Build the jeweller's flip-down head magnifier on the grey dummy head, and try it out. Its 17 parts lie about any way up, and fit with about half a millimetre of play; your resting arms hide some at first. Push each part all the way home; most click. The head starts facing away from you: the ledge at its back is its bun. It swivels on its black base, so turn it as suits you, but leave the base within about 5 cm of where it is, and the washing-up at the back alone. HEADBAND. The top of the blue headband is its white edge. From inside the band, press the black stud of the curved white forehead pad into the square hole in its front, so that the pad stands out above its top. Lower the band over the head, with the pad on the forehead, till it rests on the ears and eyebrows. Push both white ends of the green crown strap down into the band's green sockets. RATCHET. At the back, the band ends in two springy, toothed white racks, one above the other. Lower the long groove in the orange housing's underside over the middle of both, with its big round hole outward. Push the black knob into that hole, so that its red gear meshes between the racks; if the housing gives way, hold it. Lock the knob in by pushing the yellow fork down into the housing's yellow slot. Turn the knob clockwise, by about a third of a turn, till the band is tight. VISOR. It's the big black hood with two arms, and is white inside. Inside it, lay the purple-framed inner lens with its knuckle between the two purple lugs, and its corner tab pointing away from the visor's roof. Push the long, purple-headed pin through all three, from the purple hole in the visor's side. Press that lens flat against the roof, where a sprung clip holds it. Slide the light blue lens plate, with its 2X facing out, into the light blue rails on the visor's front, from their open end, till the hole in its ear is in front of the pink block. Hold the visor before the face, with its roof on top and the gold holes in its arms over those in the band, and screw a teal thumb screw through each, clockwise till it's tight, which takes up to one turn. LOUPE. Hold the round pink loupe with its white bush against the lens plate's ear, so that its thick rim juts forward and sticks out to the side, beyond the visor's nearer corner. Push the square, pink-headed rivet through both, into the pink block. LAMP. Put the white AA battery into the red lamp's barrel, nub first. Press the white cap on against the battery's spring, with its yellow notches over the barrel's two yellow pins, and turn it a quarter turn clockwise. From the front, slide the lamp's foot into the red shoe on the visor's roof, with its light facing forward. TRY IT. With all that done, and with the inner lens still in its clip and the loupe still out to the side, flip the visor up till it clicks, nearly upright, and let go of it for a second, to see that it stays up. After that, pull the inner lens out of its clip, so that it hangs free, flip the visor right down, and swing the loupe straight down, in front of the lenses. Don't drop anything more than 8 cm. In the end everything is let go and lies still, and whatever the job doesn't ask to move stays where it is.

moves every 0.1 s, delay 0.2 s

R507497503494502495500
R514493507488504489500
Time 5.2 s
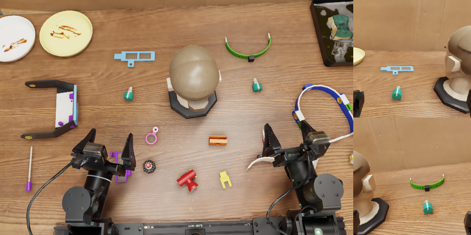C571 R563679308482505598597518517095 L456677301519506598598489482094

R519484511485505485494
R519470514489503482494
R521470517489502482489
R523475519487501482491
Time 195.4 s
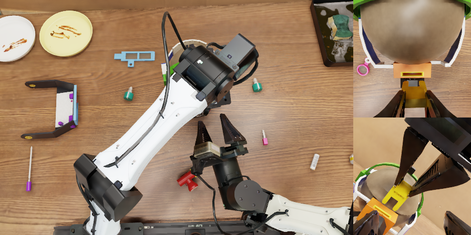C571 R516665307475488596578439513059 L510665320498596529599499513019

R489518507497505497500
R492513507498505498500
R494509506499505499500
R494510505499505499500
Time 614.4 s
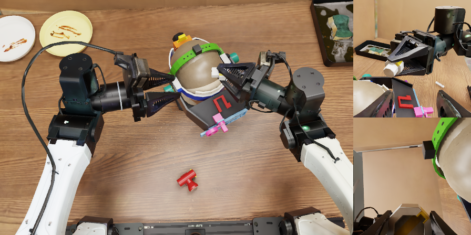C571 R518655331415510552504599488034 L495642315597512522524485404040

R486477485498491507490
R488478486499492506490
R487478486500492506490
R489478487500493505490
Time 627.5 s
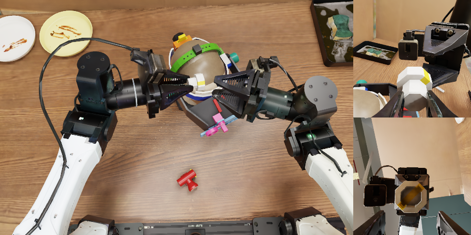C571 R515644316404498529493598482047 L503642317597512522524483404021

R524504514507509494500
R531503521513513491500
R530501525518514488500
R530499526520514486500
R531495528522515484500
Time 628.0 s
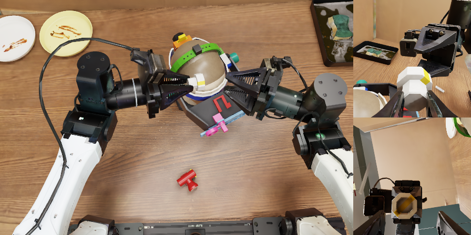C571 R523648321408504539497598482047 L503642317597512522524483404021

R531491528522515483500 L510496510494499502490
R530490527521514482500 L521491519488498504490
R525490523519512484500 L525485525490498504490
R528491523518511483500 L529488529489495506490
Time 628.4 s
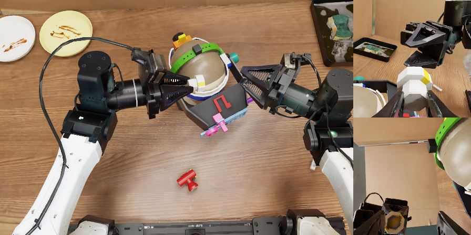C571 R533652327415511552509599492047 L504642317597514520523477405021

R532494523516512481500 L533494531485494508490
R526493520515510484500 L528497526489494507490
R528494520515510482500 L530502525489494509490
R533497520513510480500 L533507524486493512490
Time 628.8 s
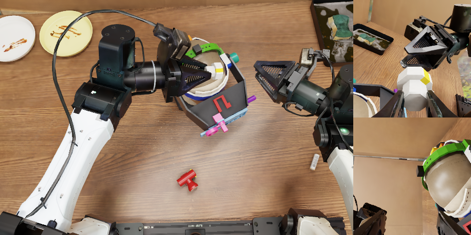C571 R541653331423517561521598499047 L512639322596523518525465410021

R527495518511509483500 L528505521491495509490
R529495517512508481500 L529511519492494510490
R533498515510508479500 L532516516489494513490
R529497514509507482500 L529513513492495511490
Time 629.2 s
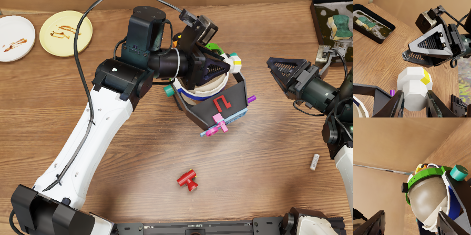C571 R550655335432522570536593504047 L522640327593535515531454417021

R530496514510506479500 L529519511492495512490
R533499512508506478500 L529524509491494514490
R530497512508506480500 L527520509494496512490
R531498510508505479500 L527527505494496514490
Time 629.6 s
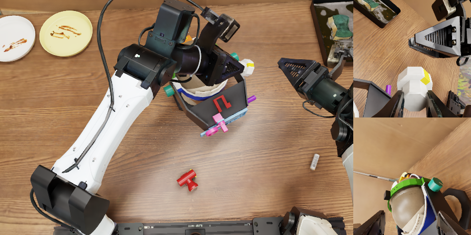C571 R559658336442530576551586505047 L531645328586549512540447425021

R533499508506505478500 L526531503493496516490
R531498508505504479500 L525528503495496514490
R531497507505503478500 L525532500496497515490
R533498504504503477500 L522535497496496516490
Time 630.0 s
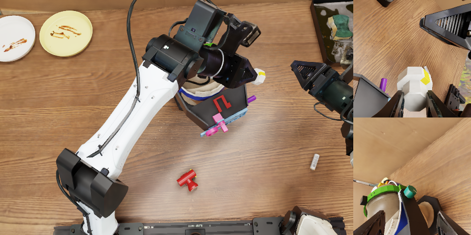C571 R568661336451537579563577503047 L537651327579561507548446431021

R532499504504502478500 L521533497497497515490
R532499502503501478500 L521536494497498516490
R533499501501501477500 L520539493498498518490
R532499500501501478500 L518539494499498517490
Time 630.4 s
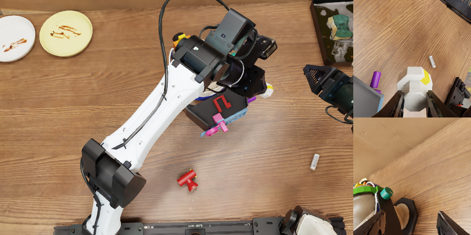C571 R578663335463546581577564500047 L545661322567574501558449436021

R532498499501500477500 L517541491499498517490
R533499496499499477500 L514542490500498518490
R532499496499499478500 L513541490500499518490
R532499495498497477500 L513542488502500518490
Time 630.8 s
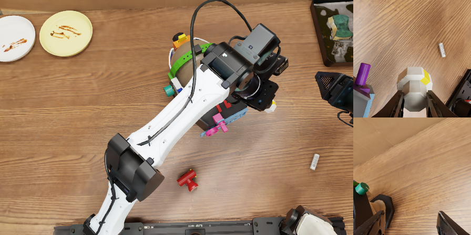C571 R586666332473554580587549496047 L550672317553585497566456438021

R531500492497497478500 L511544487502500518490
R530499492497496478500 L509543487503500518490
R530499490496495478500 L507544486504500519490
R529499488495494479500 L506545486505501519490
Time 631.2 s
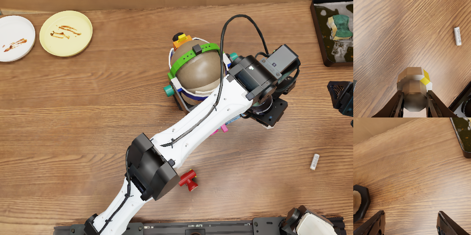C571 R595669327482562576594534495047 L553683310537593493571467438021

R529499488495494479500 L504544486505501519490
R528499487494493480500 L502545486506502518490
R526498486493493481500 L501543488506502517490
R524498488494493482500 L499541489506502517490
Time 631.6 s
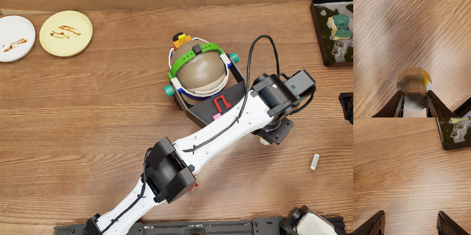C571 R602671320490570571598518496047 L555695302520598492574480436021

R520496492495493484500 L497539491505502515490
R515495498497495489500 L499534497505501511490
R511493503499496492500 L499528500505500507490
R509494505500498495500 L498529501504500506490
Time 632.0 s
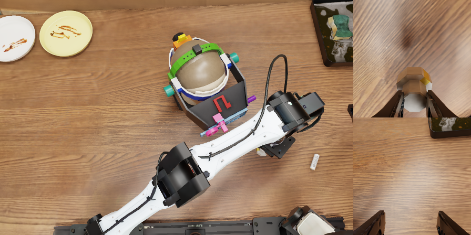C571 R607672314495576565600506500047 L555704297506600494574492433021

R508494505501498496500 L495527500503500507490
R507494505501499497500 L497521500503500506490
R507494505501499497500 L499520500503501504490
R505495505 L499522500502501504490
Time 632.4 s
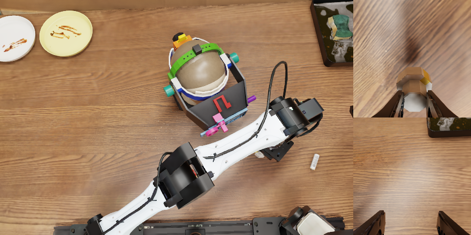C571 R608672314497577564600503502047 L555709297503600496574495433021

R504496503 L497522499502501505490
R502498502 L499520500502501504490
R501499501 L498519500502501504490
L498517500502501504490
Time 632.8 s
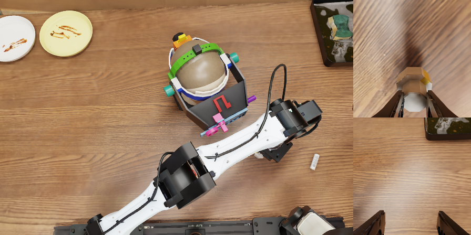C571 R609671315498576564600501503047 L555711297503600496574495433021

L498515500502501504490
L498513500502501504490
L498513500502501504490
L498513500502501504490
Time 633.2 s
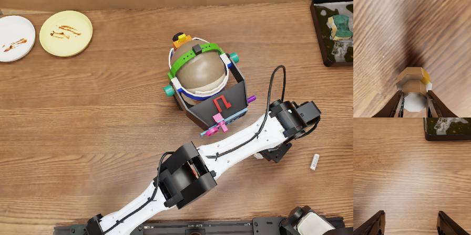C571 R609671315498576565600500503047 L555713297503600496574495433021

L498513500502501503490
L498512499501500503490
L498509499
L499504500
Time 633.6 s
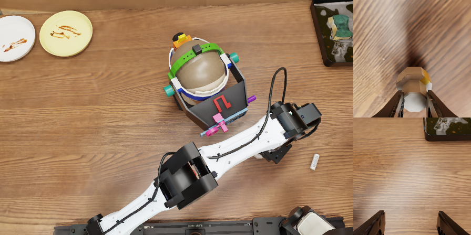C571 R609671315498576565600500503047 L555714297502600498574497433021

hold
L500498501
L500498501
L500498501500500500524
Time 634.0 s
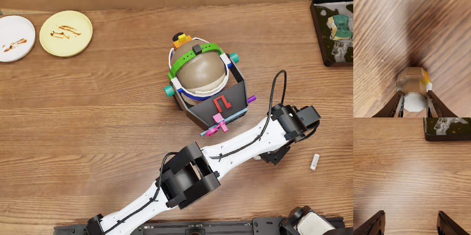C571 R609671315498576565600500503047 L555716297499600498574499433021

L500498501500500500524
L501498501500500499518
L502498501
L501498501
L501498500
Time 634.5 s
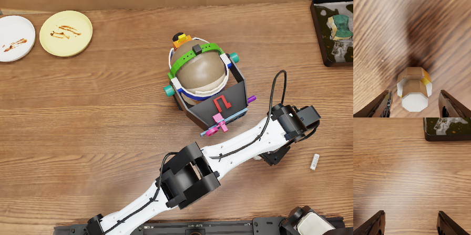C571 R609671315498576565600500503047 L555716297499600498574499433044

L501498501
L501498501
L501498501
L501498500
L501498500
L501498501
L501498501
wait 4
R499508499496502502500 L500485501
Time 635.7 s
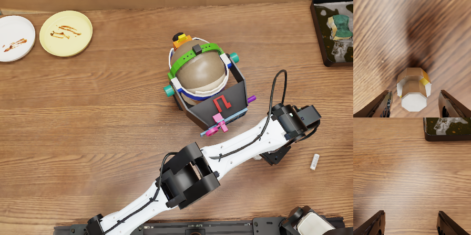C571 R609671315498576565600500503047 L555716297500600498574499433044

R498516499492504505500 L500470502500499499500
R498523498489506508500 L503460504501499497500
R497519498490505507500 L503472503501499497500
R496517497491505506500 L502477507500498494500
R495518497490506506500 L498476510499496492500
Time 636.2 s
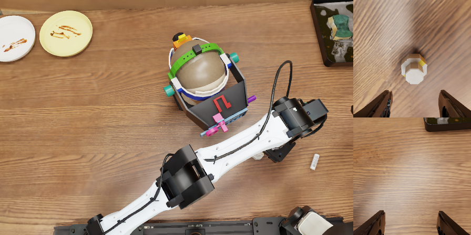C571 R610675315497581559600505499047 L555704297502600500574499433044

R494522496488507507500 L496465514499494489500
R495518497490506506500 L496463512499495490500
R495518496489506505500 L496452512501495487500
R494519494488506505500 L496446512501495485500
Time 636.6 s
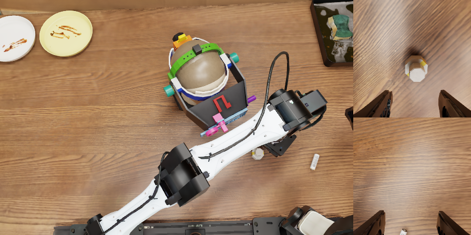C571 R609681314494586551599510494047 L555701300506600499576495435044

R494522494486507506500 L493440514502495483500
R496517495489506504500 L494450512502496486500
R496516495489506503495 L491452512502496487500
R495516493489506503495 L489456510502497488500
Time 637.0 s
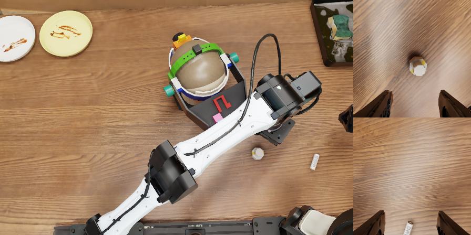C571 R607687313492590542598514488047 L553691304516599500578487438044

R493520492486506504500 L486451512502496486500
R495516493489505503500 L488455510502497488500
R495515493488506503500 L484455509503498489500
R494515491487506502500 L483458508503499489500
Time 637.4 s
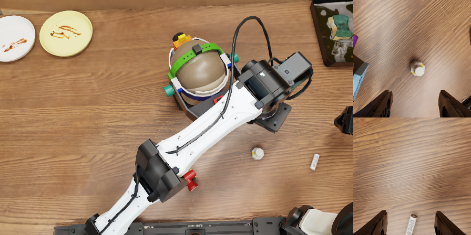C571 R606692311490594532597516481043 L551680309526596503579480442044

R493519490485506503500 L479453510504498488500
R496514493489505501500 L482458507503499489500
R496513492489505500500 L480460506504499489500
R495513490487505500500 L479463505504500490500
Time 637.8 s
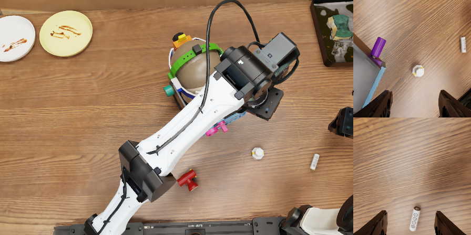C571 R604699308488598518595517473043 L545667314536593508580473446044

R493517488485506501500 L474460506504500490500
R496514490488505500500 L479465504504500491500
R496512490488505499495 L477465502505500491500
R495513487486505499495 L475465500506501491500
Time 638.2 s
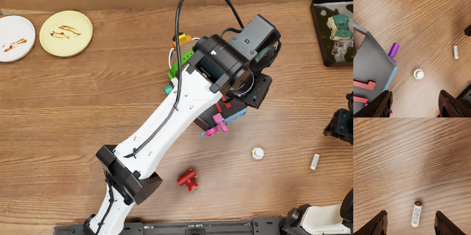C571 R603703306487599509594515468043 L539658318543589512579469447044

R493516485483505499500 L470462502506500491500
R496512488487504499500 L476468501506500492500
R497510488487504498500 L475469498506501493500
R497510487486504497500 L473471496506501493500
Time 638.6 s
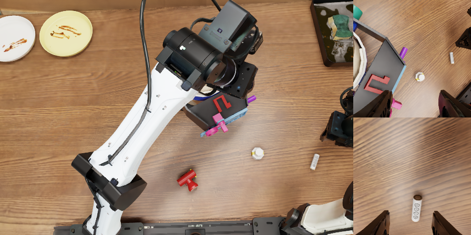C571 R601707302487599495592510462039 L530647321551584519578465447044

R495512486484504497500 L467468498508501492500
R497509489488503497500 L473472497507501493500
R499504493493502497500 L473472493508501494500
R500501496496501497500 L471475491509501494500
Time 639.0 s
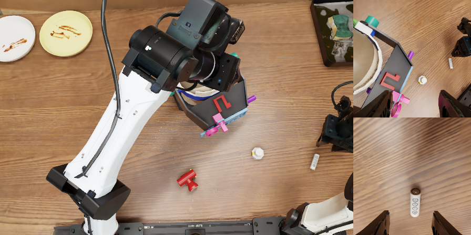C571 R600711299487598482591504458039 L522639322555579526577464447044

R499500496496501498500 L465474492510501494500
R499500497497500499500 L471477491508501495500
R499500497497500499500 L471479488509502496500
R499500497497500499500 L470483485510502497500
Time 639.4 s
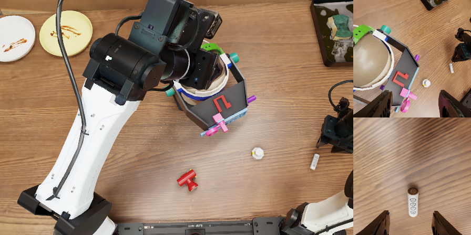C571 R600712298489597480590502456039 L512632322558574534576465446044

R499501498 L463483485512501497500
L472485486511501497500
L472490481512502498494
L471499477512502500494
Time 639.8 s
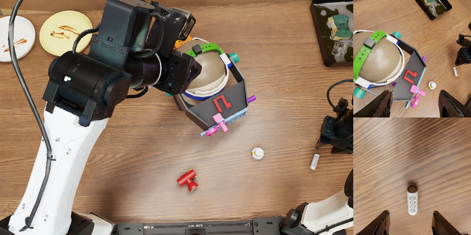C571 R600712297489597478590500456039 L503627319560569541576467444044

L464503474513501501500
L474500479511502501500
L480508477510503502500
L484522477510503503500
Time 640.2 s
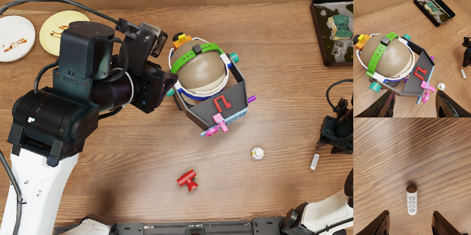C571 R600712297490597477590499456039 L491624313559562552577475442038

L480532473509502505500
L485522479508502504500
L489524482507502504500
L493534485506503505500
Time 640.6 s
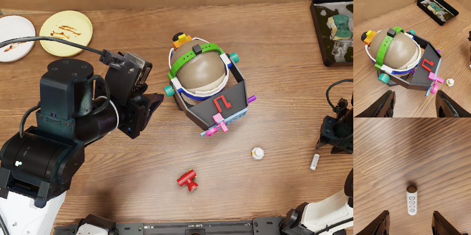C571 R600712297490597477590499456039 L485630305558557558577483439038

L492545482504502506500
L494533486504502505500
L496533487503502505500
L499537488503503505500
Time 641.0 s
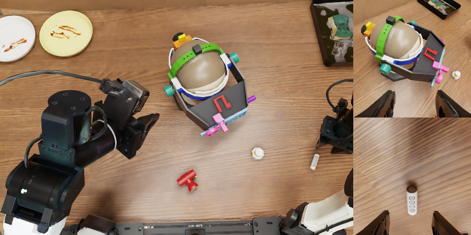C571 R600712297490597477590499456039 L482639300558556559576489437038

L500547485501503506500
L501536487501503505500
L502536488501503504500
L504539488501504504500
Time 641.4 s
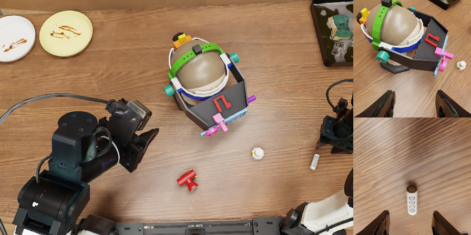C571 R600712297490597477590499456039 L482650296557557559576493435038

L505547485500504505500
L503537488500503504500
L503536488500503504500
L504539488500504504500
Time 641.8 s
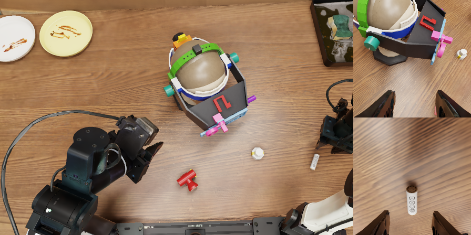C571 R600712297490597477590499456039 L483661292557559557573495432038

L506547484499505505500
L503538488499503504500
L503537487499503504500
L504539487499503504500
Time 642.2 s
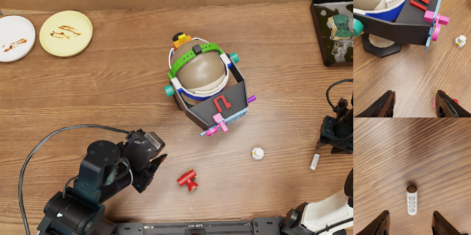C571 R600712297490597477590499456039 L485672287558560554570497428038

L505547483497504505500
L503537487498502504500
L502536486498502504500
L502538485498503503500
